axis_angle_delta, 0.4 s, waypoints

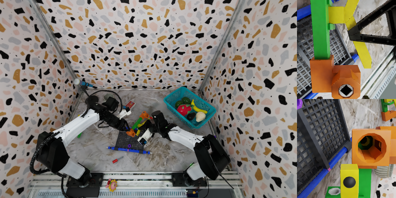R 268 -10 129, 23 78 -58, 32 50 81, 10. L 246 71 173, -9 -61 -79, -47 -67 57, 39. Camera -114 -55 889, 64 -1 -76, 0 -100 1

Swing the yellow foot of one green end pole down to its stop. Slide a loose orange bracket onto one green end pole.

right position: -1.0 3.5 4.2; rotation: 0.82 -0.06 0.57 15.0; gripper: 0.0
left position: 2.7 2.6 6.8; rotation: 0.57 -0.38 0.73 22.3; gripper: 3.8
